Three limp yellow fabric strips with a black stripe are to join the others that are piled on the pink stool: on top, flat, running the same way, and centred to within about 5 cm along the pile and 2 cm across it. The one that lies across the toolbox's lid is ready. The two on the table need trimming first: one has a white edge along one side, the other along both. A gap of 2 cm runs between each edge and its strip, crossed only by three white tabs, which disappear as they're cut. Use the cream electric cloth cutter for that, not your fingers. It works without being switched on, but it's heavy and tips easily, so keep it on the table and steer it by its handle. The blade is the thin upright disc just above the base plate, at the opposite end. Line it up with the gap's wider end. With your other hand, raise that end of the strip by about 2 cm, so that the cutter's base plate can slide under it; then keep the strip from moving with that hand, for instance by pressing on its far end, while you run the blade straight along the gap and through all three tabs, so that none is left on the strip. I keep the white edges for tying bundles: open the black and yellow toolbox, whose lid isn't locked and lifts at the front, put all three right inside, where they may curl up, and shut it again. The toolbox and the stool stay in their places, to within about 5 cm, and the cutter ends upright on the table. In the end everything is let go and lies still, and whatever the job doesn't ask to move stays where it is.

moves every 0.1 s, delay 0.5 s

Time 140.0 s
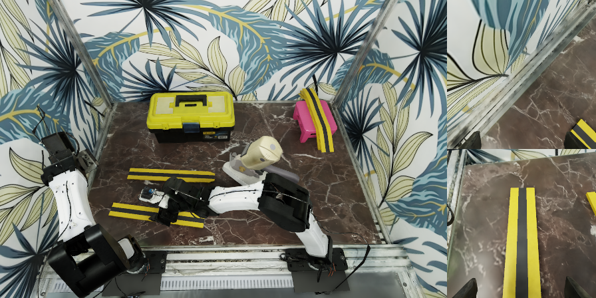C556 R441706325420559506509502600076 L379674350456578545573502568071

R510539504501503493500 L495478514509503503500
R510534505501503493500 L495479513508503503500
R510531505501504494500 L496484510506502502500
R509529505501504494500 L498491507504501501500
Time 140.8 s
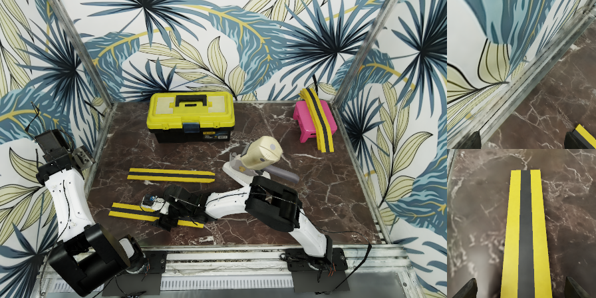C556 R441715324420560505508502600076 L377669353455574550575500567071

R507517504501502496500 L500502499
R504509503501502498500 L500502498
R504508502 L500502499
R504508501 L500502499
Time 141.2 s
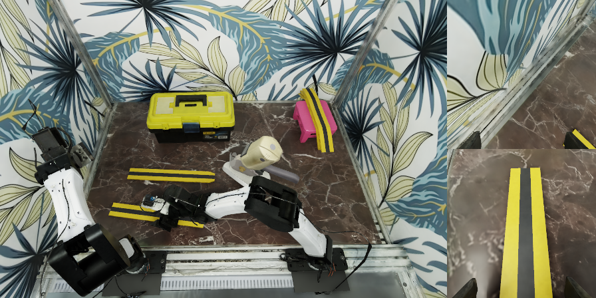C556 R441717324421561506509502600076 L377667354455572552575499566071

R504508500499500497500 L500502499
R504508499499500497500 L501501499
R504507499499500497500 L501502499
R504507499499500497500 L501502499
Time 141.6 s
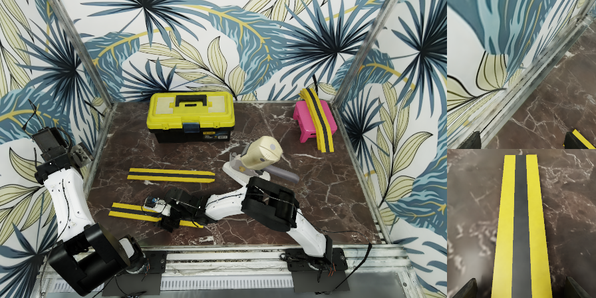C556 R442720325421561509511500599076 L377668354455572552575499566071

R504507499499500497500 L501502499
R504507499499500497500
R504507499499500497500
R504507499499500497500
R504507499499500497500
R504507499499500497500
R504507499499500497500
R504507499499500497500
R504507499499500497500
R504507499499500497500
R504507499499500497500
R504507499499500497466
R504507498499500497466
R504507498499500497481
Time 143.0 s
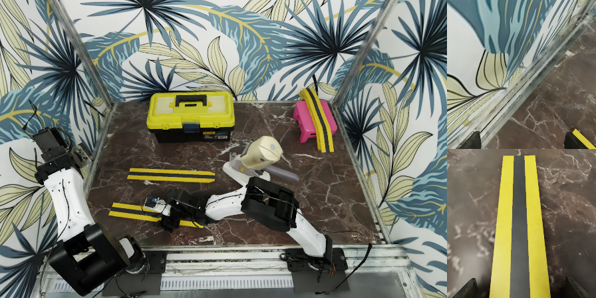C556 R442720325421561509511500599076 L377668354455573552575499566071

R504507498499500497493
R506509498499500496493
R507511497498500495493
R510506496498500493490
R512500495497500492490
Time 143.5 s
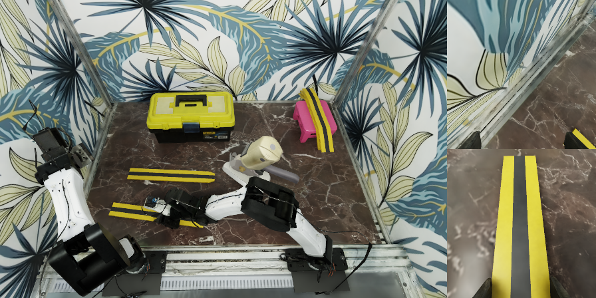C556 R442720325421561509511500599050 L377668354455573552575499566071

R515482495497500491490
R518465494497500490504
R516440492497498492500
R509416492498496497490
R507394511501496507490
R508376532503497515490
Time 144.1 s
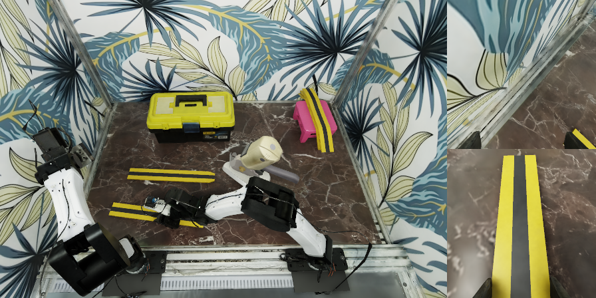C556 R442720325422562509511500599049 L377668354455573552575499566071

R513371546504498519504
R518372556504500520500
R520376552505500519490
R521378544505498518490
